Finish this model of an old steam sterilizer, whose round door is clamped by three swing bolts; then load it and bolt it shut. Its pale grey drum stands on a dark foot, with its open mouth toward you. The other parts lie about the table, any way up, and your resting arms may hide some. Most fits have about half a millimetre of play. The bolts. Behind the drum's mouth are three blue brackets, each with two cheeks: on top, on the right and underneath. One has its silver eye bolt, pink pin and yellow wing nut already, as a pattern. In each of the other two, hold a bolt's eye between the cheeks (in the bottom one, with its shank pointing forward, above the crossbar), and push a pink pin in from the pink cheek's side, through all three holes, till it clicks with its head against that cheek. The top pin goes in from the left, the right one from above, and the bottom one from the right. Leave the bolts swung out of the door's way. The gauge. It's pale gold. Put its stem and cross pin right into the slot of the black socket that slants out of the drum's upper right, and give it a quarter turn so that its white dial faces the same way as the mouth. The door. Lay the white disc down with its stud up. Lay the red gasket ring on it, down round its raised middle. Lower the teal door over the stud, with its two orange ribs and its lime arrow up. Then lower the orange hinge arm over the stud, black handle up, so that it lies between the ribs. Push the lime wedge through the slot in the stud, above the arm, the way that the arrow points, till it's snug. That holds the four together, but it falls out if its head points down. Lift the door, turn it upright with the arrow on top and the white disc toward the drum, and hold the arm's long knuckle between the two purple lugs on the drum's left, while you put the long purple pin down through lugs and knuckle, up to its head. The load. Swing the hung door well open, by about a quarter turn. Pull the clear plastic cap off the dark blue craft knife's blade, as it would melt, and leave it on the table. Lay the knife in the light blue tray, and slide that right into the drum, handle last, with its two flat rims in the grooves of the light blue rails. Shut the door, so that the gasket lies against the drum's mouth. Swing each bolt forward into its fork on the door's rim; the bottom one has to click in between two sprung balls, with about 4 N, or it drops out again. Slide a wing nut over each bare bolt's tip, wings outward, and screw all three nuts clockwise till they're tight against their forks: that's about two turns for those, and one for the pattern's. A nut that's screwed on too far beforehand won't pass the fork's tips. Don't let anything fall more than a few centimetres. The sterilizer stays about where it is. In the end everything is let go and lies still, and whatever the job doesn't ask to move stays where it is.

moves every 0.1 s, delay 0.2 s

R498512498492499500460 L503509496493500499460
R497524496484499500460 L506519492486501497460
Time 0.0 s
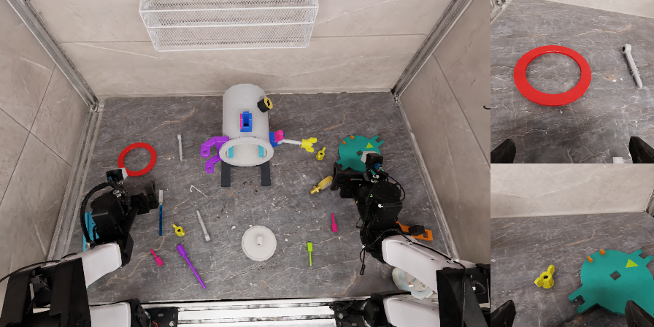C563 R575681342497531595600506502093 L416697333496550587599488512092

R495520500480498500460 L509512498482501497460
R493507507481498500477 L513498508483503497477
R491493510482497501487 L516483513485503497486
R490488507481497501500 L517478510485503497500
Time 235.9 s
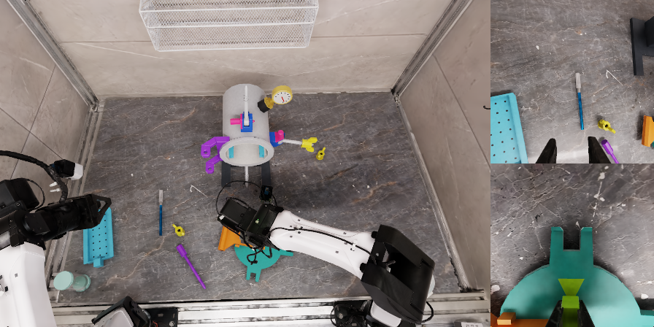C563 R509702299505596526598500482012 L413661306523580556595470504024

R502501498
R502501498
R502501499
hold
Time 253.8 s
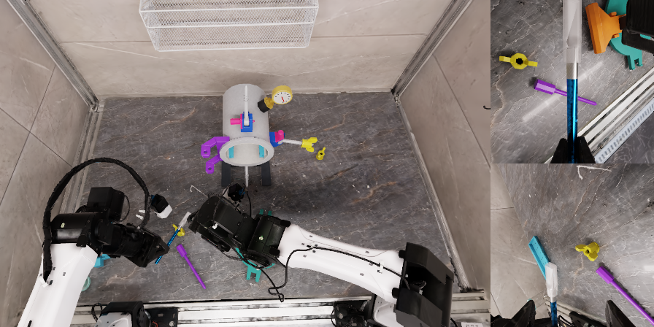C563 R467675296436571530563570467059 L448677281547588502580459456007

R491485504504501505500
R491485504504501505500
R492486503503501505500
R494490502502500504500
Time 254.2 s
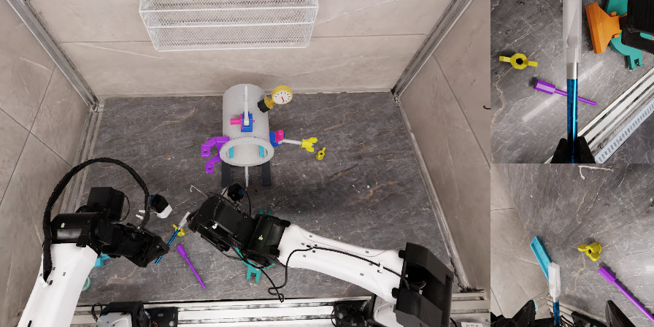C563 R467674297436570531562571467059 L448677281547588502580459456007

R497495501
R499498501
hold
hold
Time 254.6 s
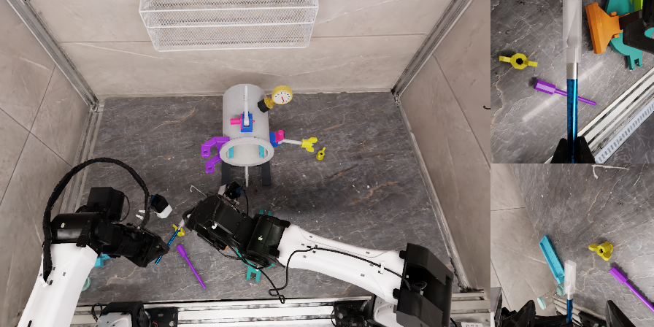C563 R465671297433567532559574468059 L448677281547588502580459456007

hold
R495504504501501500471
R489507507501501501471
R488509507501501501485
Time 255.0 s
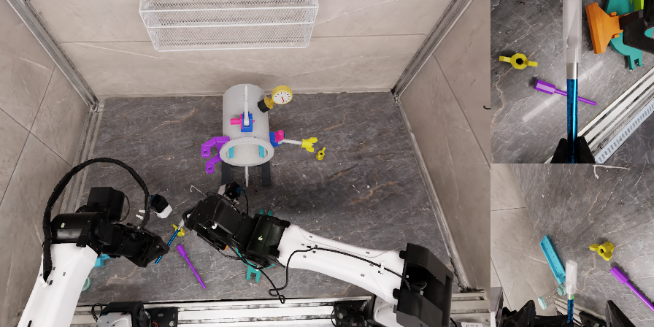C563 R465671297433567533559574468052 L448677281547588502580459456007

R489512506
R492511505
R492508504500501500500
R493507504
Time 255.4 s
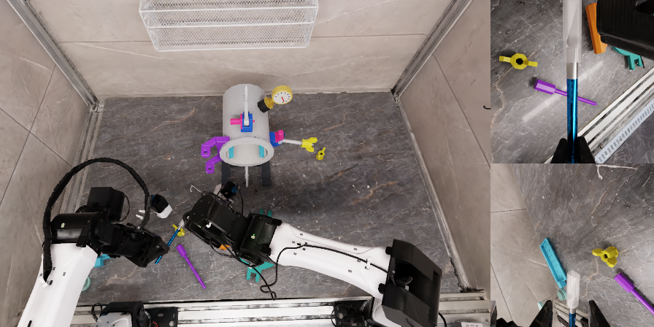C563 R461674299433566533558575468031 L448677281547588502580459456007

R495505503
R496506503
R496508502
R495509503499500499500
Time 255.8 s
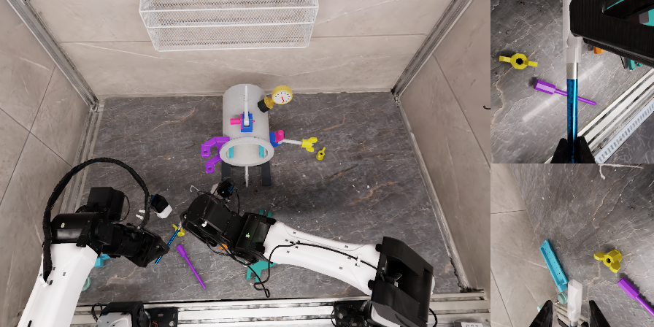C563 R459675300433566534558575468031 L448677281547588502580459456007

R496508502
R498506501
R500504500
R501504500
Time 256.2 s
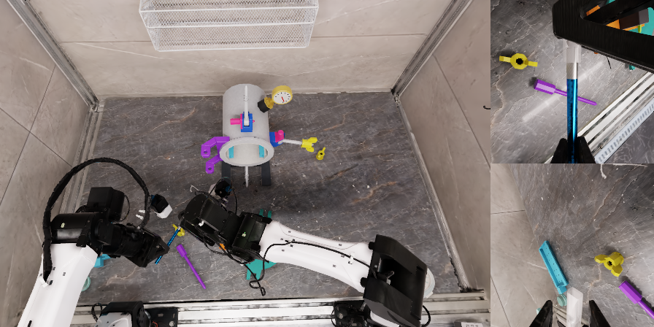C563 R458677301433566534558575468031 L448677281547588502580459456007

R501504500
R501504500
R501504500
R501504500
R501503500
R501503500
hold
R500501500499500500470
R500501499499500500470
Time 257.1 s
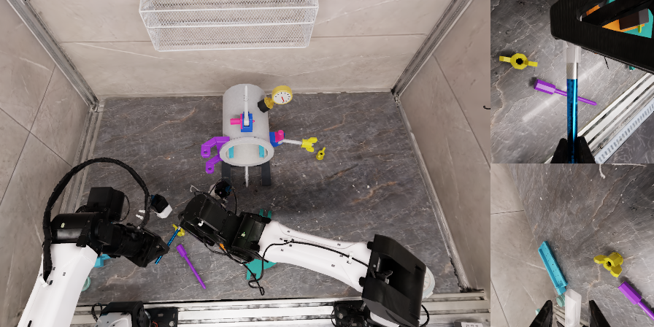C563 R458677301433566534558575468031 L448677281547588502580459456007

R500501499500500500489
R500500499500500500490
R500500500500500500490
R500500500500500500490
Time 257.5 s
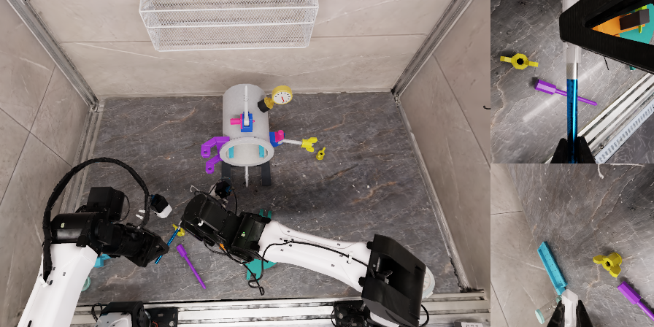C563 R458678301434567534558574467011 L448677281546589502580459456007

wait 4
R502500503500501500490 L499501498499500501494
R503501505501502499490 L499501495498500501494
R504501507501503499490 L498502494497500501494
R504501508502503499490 L498502492496500501494
R504501507502503499490 L498502492496500501494
R504501507502503499490 L498502492496500501494
R504501507502503499490 L498502492496500501494
R504501507502503499490 L498502492496500501494
R504501507502503499490 L498502492496500501494
R504501507502503499490 L498502492496500501494
R504501507502503499490 L499502492496500501494
R504501507502503499490 L499502492497500501494
R504500506502503499490 L499501493497500501494
R504500506502503499490 L499501493497500501494
R504500506502503499490 L499501493497500501494
R504500506501502499490 L499501494497500501494
R504500506 L499501494
R504500506 L499501495
R503500506 L499501495
R503500506 L499501495
R503499506 L499501495
R501498503 L500501498
R491496488498495502490 L503499509504500498494
